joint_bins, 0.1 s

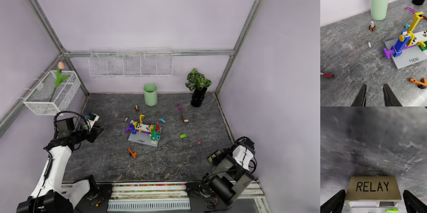R joints -51 72 37 -54 -15 100, 150 -417 41, 22 14 -96, -49 87 1, 90. L joints 17 57 44 -36 36 35, 287 284 186, 67 -43 -61, -54 -84 -1, 23. Camera -117 -55 878, 63 -1 -77, -2 -100 0

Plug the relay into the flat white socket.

128 130 127 130 127 128 255 128 128 128 128 128 128 67
